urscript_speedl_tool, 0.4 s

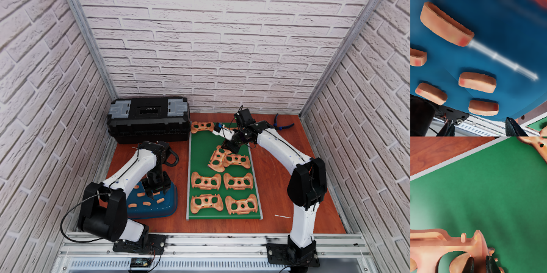R 120 752 515, -50 84 23, 41 -1 91, 12. L -163 792 290, -1 96 -27, 87 14 48, 44. Camera 900, 3 80 60, 100 -4 0

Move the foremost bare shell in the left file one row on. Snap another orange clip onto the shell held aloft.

speedl(in_tool([0.000, 0.000, 0.000, 0.00, 0.00, 0.00]), a=5) # right
rq_move(255) # right
speedl(in_tool([0.004, -0.001, -0.001, -0.15, -0.26, 0.02]), a=5) # left
rq_move(135) # left
